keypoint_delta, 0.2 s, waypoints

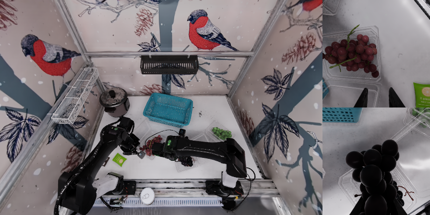R 115 741 305, 35 81 47, 91 -17 -39, 30. L -146 750 310, 33 94 7, -63 27 -73, 26. Camera 880, 0 77 64, 100 0 0

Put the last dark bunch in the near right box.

R498498501504496504492500509 L500500500497501497503499503
